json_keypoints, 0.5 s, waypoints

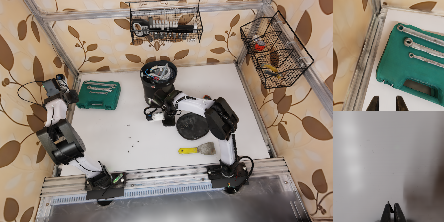R 264 -16 59, -4 19 -98, 100 -1 -4, 5. L 424 474 173, 69 13 -71, 18 -98 -1, 19. Camera -190 -1 956, 52 -2 -86, -8 -100 -2
{"right": {"points": [268.5, -38.9, 176.8, 251.5, -15.7, 59.7, 276.3, -15.8, 58.7]}, "left": {"points": [341.4, 458.2, 259.1, 427.4, 454.8, 173.3, 420.3, 493.6, 173.6]}}

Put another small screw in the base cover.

{"right": {"points": [255.6, -121.9, 183.8, 245.1, -99.4, 66.0, 265.1, -99.4, 65.9]}, "left": {"points": [341.3, 458.2, 259.1, 427.2, 455.1, 173.2, 420.2, 493.3, 173.6]}}
